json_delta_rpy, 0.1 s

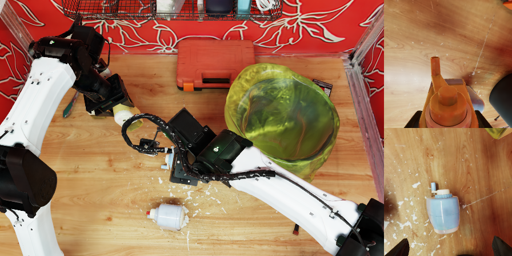R 289 22 166, 36 33 -87, 93 -15 33, 81. L 419 182 173, 6 -33 -94, 33 -88 33, 45. Camera 12 -24 838, 46 3 -89, 2 -100 -2

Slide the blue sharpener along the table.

{"right": {"position": {"x": 0.1, "y": -3.6, "z": -6.7}, "rotation": {"roll": -0.3, "pitch": 3.5, "yaw": 0.5}, "grip": 0.88}, "left": {"position": {"x": 14.9, "y": 6.1, "z": -16.3}, "rotation": {"roll": 4.2, "pitch": -0.9, "yaw": -3.6}, "grip": 0.00}}
